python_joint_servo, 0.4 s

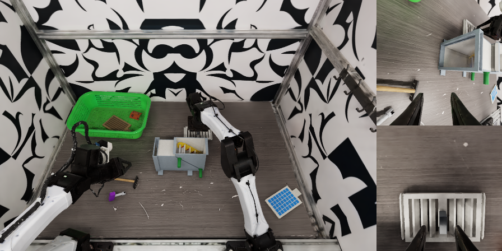R joints 22 139 125 -56 8 20, 521 -115 58, 35 1 -94, 1 -100 0, 34. L joints -14 60 37 -22 19 -37, 274 176 136, 55 -48 -69, 7 -79 61, 34. Camera -108 -57 884, 62 -1 -79, -1 -100 1
right.servo_j([0.389, 2.429, 2.177, -0.974, 0.133, 0.344])
right.gripper.move(0.034)
left.servo_j([-0.251, 1.040, 0.647, -0.391, 0.327, -0.647])
left.gripper.move(0.034)

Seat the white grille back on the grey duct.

right.servo_j([0.382, 2.462, 2.155, -0.939, 0.131, 0.326])
